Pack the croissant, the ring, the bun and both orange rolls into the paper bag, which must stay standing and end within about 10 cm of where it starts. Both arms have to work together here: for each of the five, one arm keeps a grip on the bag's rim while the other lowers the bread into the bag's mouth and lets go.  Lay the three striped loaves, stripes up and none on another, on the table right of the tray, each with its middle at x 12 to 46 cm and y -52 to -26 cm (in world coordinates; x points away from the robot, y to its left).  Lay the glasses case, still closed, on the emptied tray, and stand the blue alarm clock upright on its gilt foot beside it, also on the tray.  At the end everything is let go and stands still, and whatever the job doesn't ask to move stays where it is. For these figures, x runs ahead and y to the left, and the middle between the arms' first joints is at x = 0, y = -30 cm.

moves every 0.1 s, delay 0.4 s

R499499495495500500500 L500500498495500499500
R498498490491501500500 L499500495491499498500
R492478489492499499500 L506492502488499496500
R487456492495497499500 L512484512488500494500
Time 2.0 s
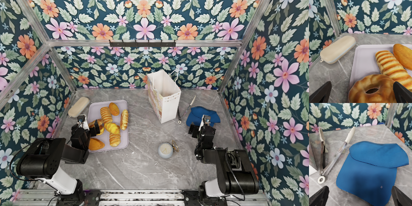C551 R569700369515540590598505481094 L399698374480525595598506519095

R477442502494493498500 L522491519483500492500
R470442507491489497500 L530505518477500491500
R460447507485485496500 L533514510472499492500
R454452503482481495500 L533515503470498493500
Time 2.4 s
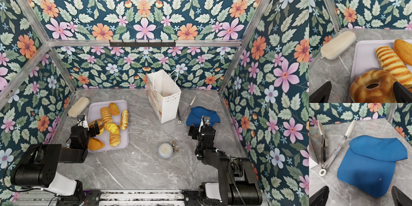C551 R568698366514546588598504482094 L400697373481533592598507518095

R448451496481478495495 L532514497468497496500
R445452492480476494495 L531512493468496497500
R442459489480474494484 L531507491468495500500
R441463488480472493486 L530504489468495502500
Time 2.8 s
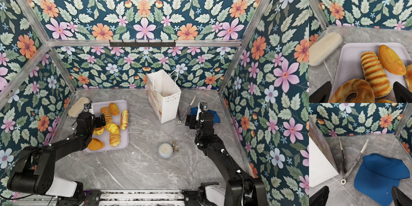C551 R558675372505548588600502494094 L411692382488548587599502513095

R439472491481472494474 L530501489469495504494
R437477495482472494481 L529499489469494506494
R443486504486478496482 L527501489470494508493
R450491511490482497491 L526503488471494510500
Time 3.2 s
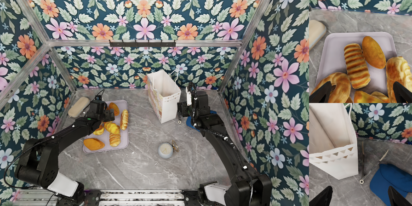C551 R539655375486558580598499518080 L425691385491569572599502511095

R466498513493490498500 L522508484472494512493
R477499514495494498500 L520511482472494514495
R488498507497497499500 L518513479474495515493
R494495501 L516514476475496515495
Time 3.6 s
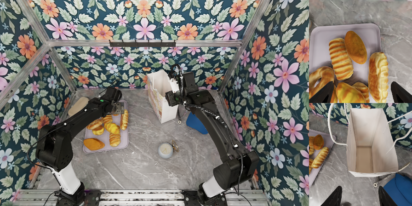C551 R517645381468569565589499545050 L442687389488584552599508510086

R497494496 L510519474477497515494
R497493496 L506522476479497515500
R497492497 L494526480481497514500
R497492498 L485528483483497513500
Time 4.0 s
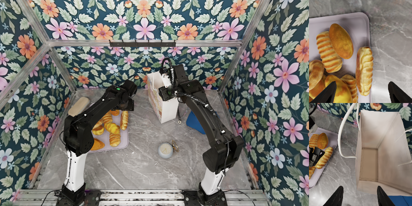C551 R512647386467573560588500548050 L454689390480592535598518508077

R498495498 L481519483487497511500
R499498499 L482508485491497509500
R499499499 L485499489495497506500
L486497492496498506500
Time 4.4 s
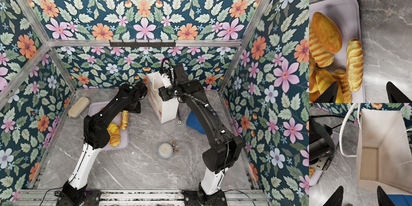C551 R512646385467573560587500549050 L460698389473594523596526505074

L486498492496498506500
L487498492496498506500
L488501492496498505500
L491502494497498504500
